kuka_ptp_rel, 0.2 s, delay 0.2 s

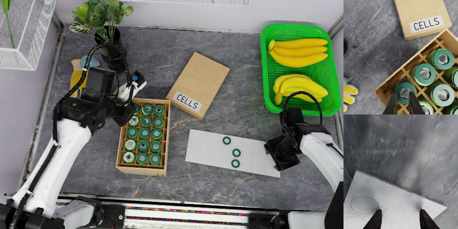R joints 2 90 47 -54 -1 67, 217 -297 18, -9 1 -100, -91 -41 8, 49. L joints -12 80 69 -49 14 26, 328 192 181, 41 -33 -85, -67 -74 -3, 17. Camera 43 53 901, 34 2 -94, 6 -100 0

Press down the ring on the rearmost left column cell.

R: GRIP(49.8)
L: PTP_REL {A1 -0.08, A2 -0.16, A3 -0.20, A4 0.07, A5 -0.12, A6 -0.03}
L: GRIP(16.9)
